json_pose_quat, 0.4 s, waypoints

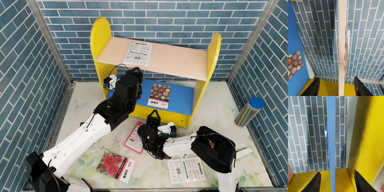R 365 -7 135, 97 -19 -13, -13 1 -99, 54. L 394 83 398, 97 -16 -15, 15 -5 99, 57. Camera -123 61 882, 64 -1 -77, -1 -100 1
{"right": {"position": [0.365, -0.007, 0.135], "rotation": [0.415, -0.485, 0.576, -0.511], "gripper": 0.054}, "left": {"position": [0.394, 0.083, 0.398], "rotation": [0.490, 0.586, 0.484, 0.427], "gripper": 0.057}}

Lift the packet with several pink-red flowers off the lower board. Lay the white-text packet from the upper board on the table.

{"right": {"position": [0.366, -0.012, 0.143], "rotation": [0.407, -0.461, 0.581, -0.533], "gripper": 0.055}, "left": {"position": [0.395, 0.090, 0.409], "rotation": [0.495, 0.570, 0.494, 0.433], "gripper": 0.058}}
